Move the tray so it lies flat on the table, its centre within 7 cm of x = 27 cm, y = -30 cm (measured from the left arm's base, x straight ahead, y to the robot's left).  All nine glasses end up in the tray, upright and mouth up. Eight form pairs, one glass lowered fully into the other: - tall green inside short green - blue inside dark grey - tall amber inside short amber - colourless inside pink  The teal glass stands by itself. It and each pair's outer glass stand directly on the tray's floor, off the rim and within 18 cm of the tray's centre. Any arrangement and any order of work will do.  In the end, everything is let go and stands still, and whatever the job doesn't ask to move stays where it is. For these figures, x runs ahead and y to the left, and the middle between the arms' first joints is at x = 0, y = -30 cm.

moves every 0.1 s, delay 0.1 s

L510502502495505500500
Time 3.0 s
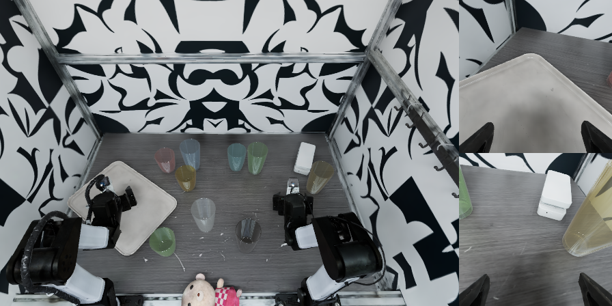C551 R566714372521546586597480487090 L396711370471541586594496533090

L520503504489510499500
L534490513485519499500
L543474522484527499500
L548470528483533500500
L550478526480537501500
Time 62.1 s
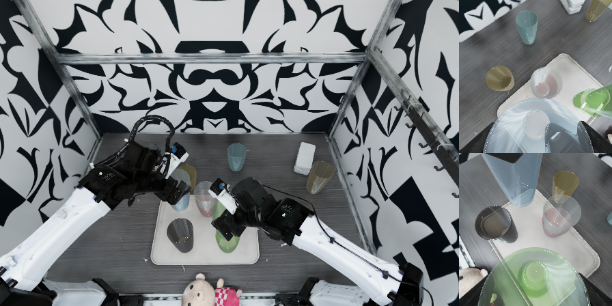C551 R498673329445574538558501582082 L467660344545574549574499433082

R506495500503505502490 L501495449503503497490
R505493501503503502490 L502498462503503497490
R504493500503502502490 L500497481503500498490
R504493499503501503490 L499494493503498498490
R503495499502501502490 L498490501504497497490
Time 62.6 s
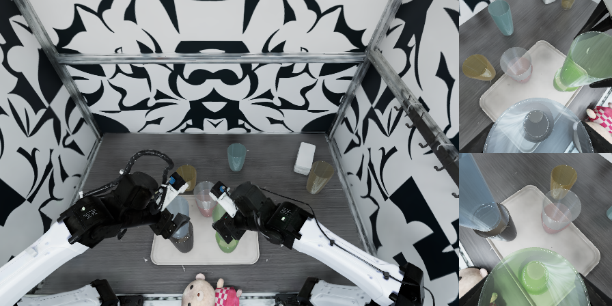C551 R500672330446574541560500580082 L469662328549574546569500427082

R501497500 L497489502504497497490
R499498501 L498489501504498497490
L499488501504499497490
L499489501503499497490
L500491501503500497490
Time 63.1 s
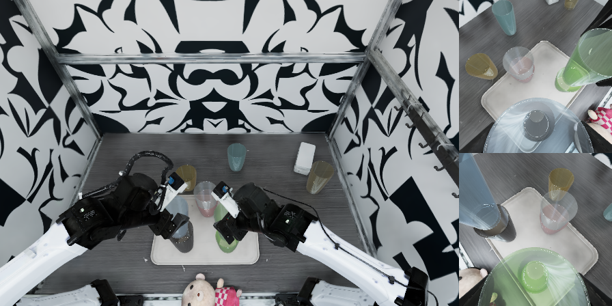C551 R500672329445572542561500579082 L468661328548573548570500429082

L501493501502500498490
L502494502
L502497502
L502497501
L501497501
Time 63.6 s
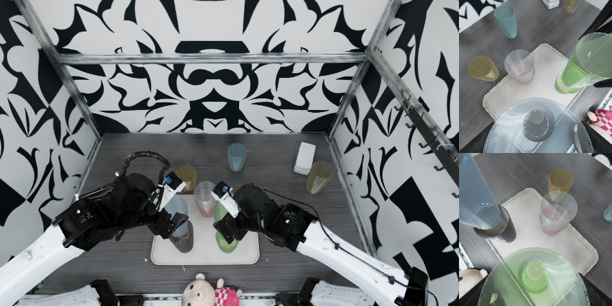C551 R500671329445572542561500579082 L468660328549572549570500429082

L501498501
L501498501
L501498501
hold
hold
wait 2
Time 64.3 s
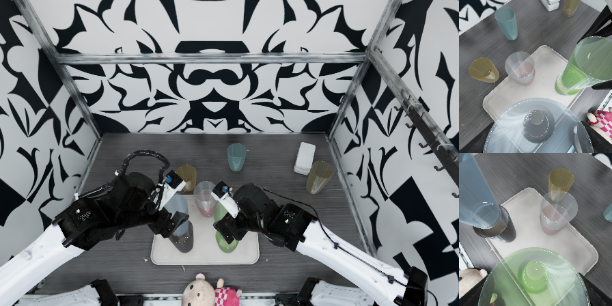C551 R500672329445572542561500579082 L468659329549572549570500429082

R497509502502500502490 L501507501501500498490
R494518503504500503490 L503514503502500496490
R495537502503500503490 L502529503502500496490
R497547501503500503490 L501541502
R499545502503501503490 L500546502
R499538503503501503490 L501546502
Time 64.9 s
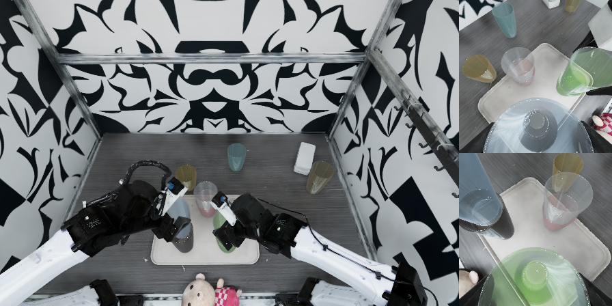C551 R500689328446574541560500580082 L468671329550571550571500429082

R499523503503501503490 L501541501501500498490
R500516502501501502490 L500536501
R500508502 L500525500501500498490
R501505501 L498520498500500499490
R501504501 L498510499
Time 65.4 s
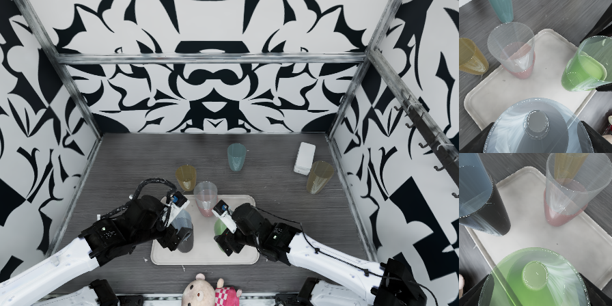C551 R499695329445572542560500580082 L468685329549571550571500429082

R502505500 L497507498
R503505500 L497506498
R503505500 L497507498
R503505500 L497507498
R502503500 L497508497
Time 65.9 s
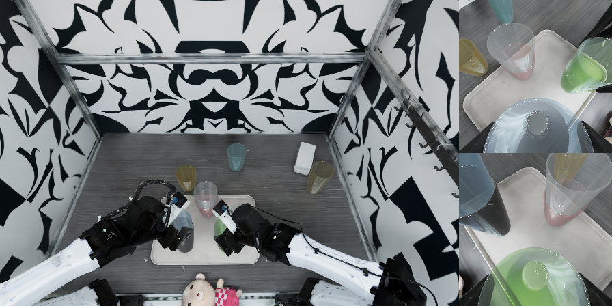C551 R500696329445572542561500580082 L468685329550570551571500429082

L497507497
L498504498
hold
hold
hold
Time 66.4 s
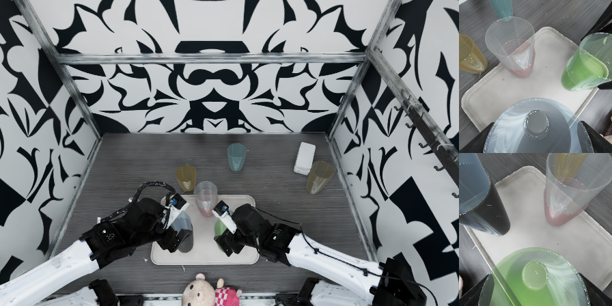C551 R500696329445572542561500579082 L467686328550571550571500429082

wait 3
R500500499500500499514 L500500500500500500514
R500500499500500499510 L500500500500500500509
R504492496499500498508 L496491497498500502508
R508484493497500496500 L492484493496500504500
R508470492498499497500 L493470491497501503500
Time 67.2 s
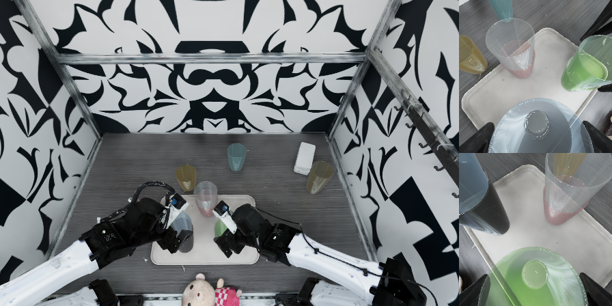C551 R501696328447574541561500579089 L467685328550571550571500429089

R505456493500498499500 L495460491498503502500
R510463497 L495467501499503501500
R517476500500499499500 L495478512498502502500
R536492510499505498500 L491496536496499506500
R549497519499509498500 L489505554494497508500
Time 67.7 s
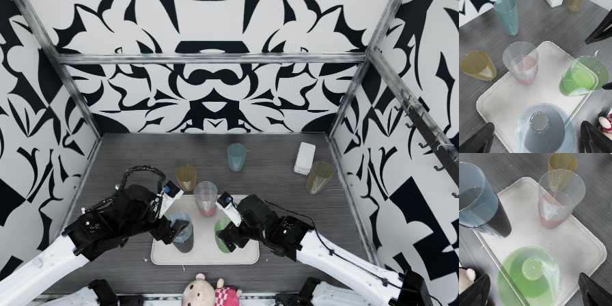C551 R505684330447572544564500577089 L465671333550569552572499431089

R561498529500517500500 L485514569493494509500
R566502533500521500500 L483521575492492510500
R570507534500526499500 L483531571492491509500
R572507536500530499500 L483539568493490509500
R572506536500531500500 L487548557493491507500
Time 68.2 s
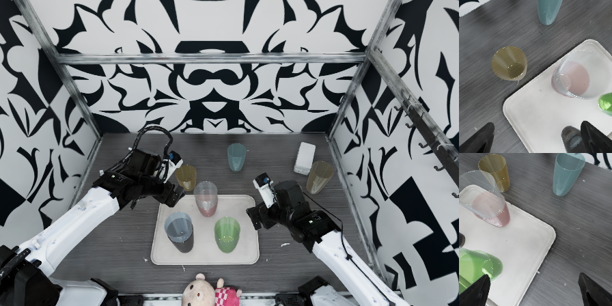C551 R538683349469571563590500544089 L456686365531583547584500445089

R571503538501533500500 L490550550493492506500
R571504540501533500500 L497539540495495505500
R571502541502533500500 L501529533496497504500
R572496542503531500500 L503513521
R573489544505529500500 L502504512
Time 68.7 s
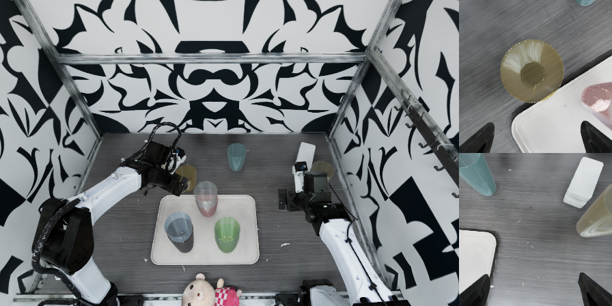C551 R565689361497574567600500504089 L455701377525588541586499450089

R567487543506523499500 L499500506
R561490540506519499500 L499500504
R546495531504512499500 L499500504
R535498525502508499500 L499501504
R519496517502504499500 L499502502
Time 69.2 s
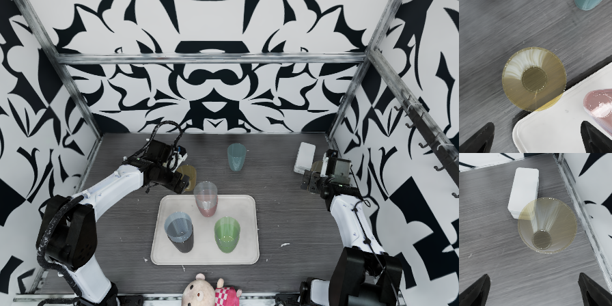C551 R588690374515574566597500477089 L455700379525587543587500450089

R508493512 L498505499
R502491507 L498505497
R502491506 L499503497
R502491506 L499501498
R502491506
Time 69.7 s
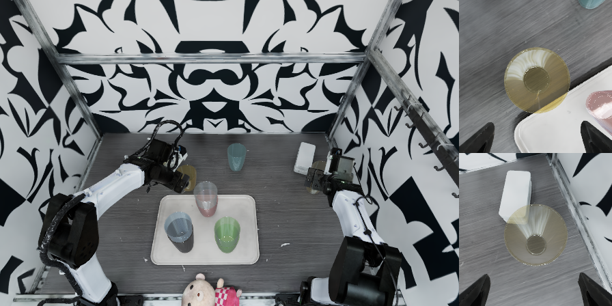C551 R590690375516573566597500476089 L455701378523588542587500450089

R501493505
R501497503
hold
hold
hold
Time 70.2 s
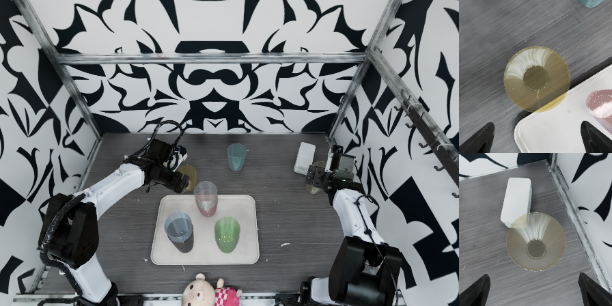C551 R590688377516572567597500476089 L455701378523588541587500450089

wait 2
L503508505502500499500
L506517509503500498500
L510525515
L512532516500500500500
L515530517498500501500
L517522520498500501500
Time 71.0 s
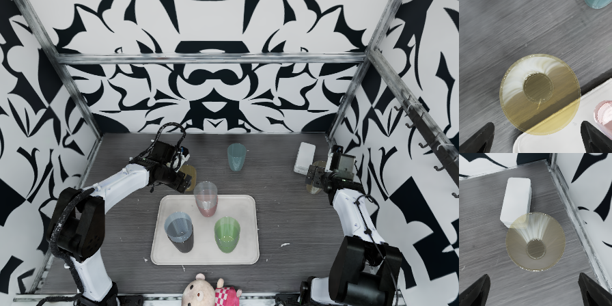C551 R590688377516572568597500476089 L456710382523589540587500451089

L520507527
L522500528503501498500
L516501517
L509503505
L506504498
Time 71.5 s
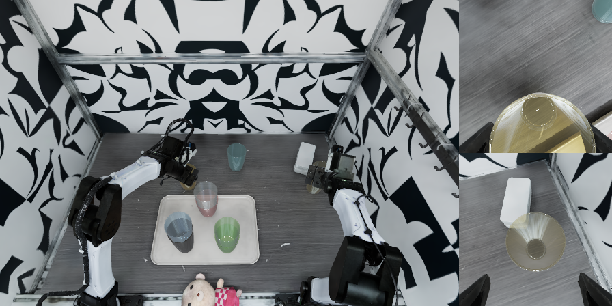C551 R590688377516572568597500476089 L461712392523587542587501450089

L506503497
L506503497
L506503497
L505503498
L503503499
L501503499
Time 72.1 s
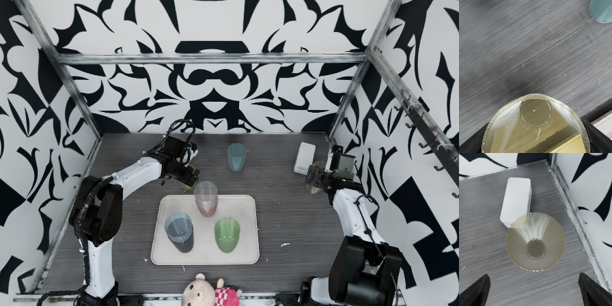C551 R590688377516572568597500476089 L462712392524588542587500450089

hold
hold
hold
L500500500500500500470
L500500500500500500470
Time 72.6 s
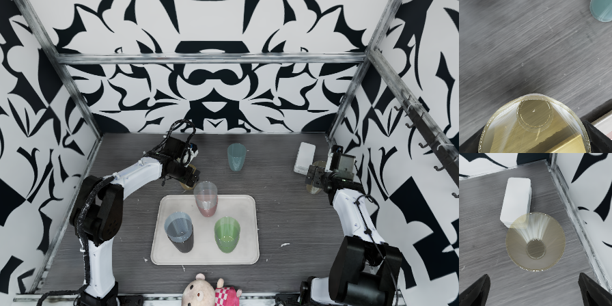C551 R590688377516572568597500476089 L462712392524588542587500450082

L502494503498498501479
L504488505496495503479
L521473511496491503479
L535462513497488503490
L550456499497486502490
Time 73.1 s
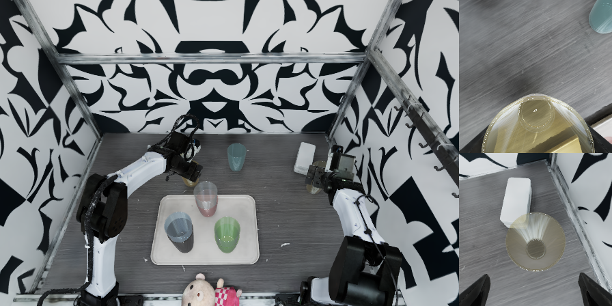C551 R590688377516572568597500476089 L469706397521588542589500455082

L555459482497483502490
L552468459495481502490
L547475448495478503490
L541482440496477503490
L538485439498476503490
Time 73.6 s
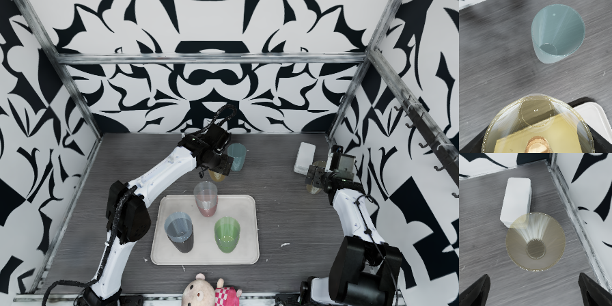C551 R590688377516572568597500476089 L498690384517588545595498468082

L535493442500478501490
L535498448502480498490
L524515463502483498490
L516528477503485498490
L504546492502487500490
